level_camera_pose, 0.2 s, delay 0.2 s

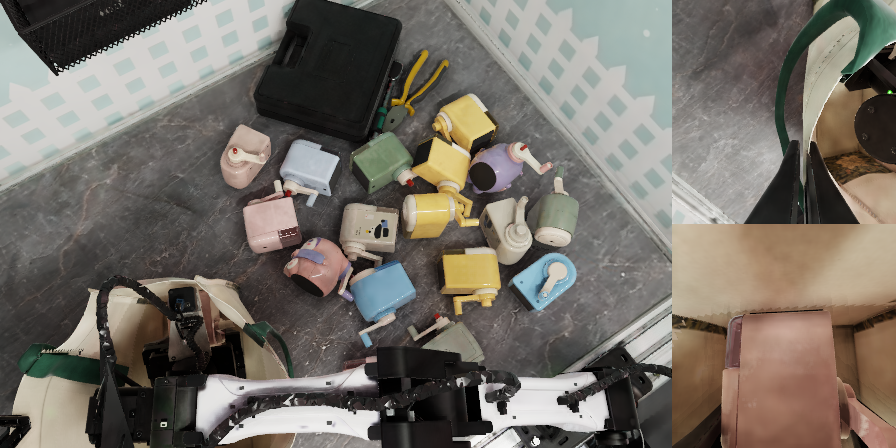R -193 785 115, -15 78 61, 99 7 15, 78. L -342 623 -3, 31 87 38, 94 -34 2, 3. Camera 820, 0 94 35, 100 0 0
R452696279485578561599507515078 L414656249531587538594466502003

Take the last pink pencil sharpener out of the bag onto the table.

R453686275484578561598509515072 L414656249530587538594466502000
